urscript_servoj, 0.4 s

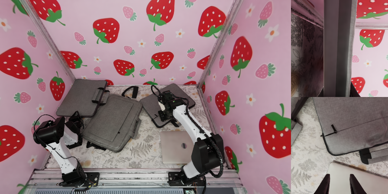R joints 19 90 77 -60 1 0, 327 -199 150, 29 9 -95, 31 -95 1, 35. L joints 19 118 26 87 2 -89, 412 442 75, 95 29 -9, 9 2 100, 23. Camera -92 -88 879, 63 1 -78, 0 -100 -2
servoj([0.3329, 1.5647, 1.3407, -1.0470, 0.0138, -0.0038]) # right
rq_move(158) # right
servoj([0.3281, 2.0648, 0.4486, 1.5244, 0.0309, -1.5535]) # left
rq_move(191) # left

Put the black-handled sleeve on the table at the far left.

rq_move(156) # right
servoj([0.3371, 2.0619, 0.4229, 1.4498, 0.0277, -1.5638]) # left
rq_move(255) # left
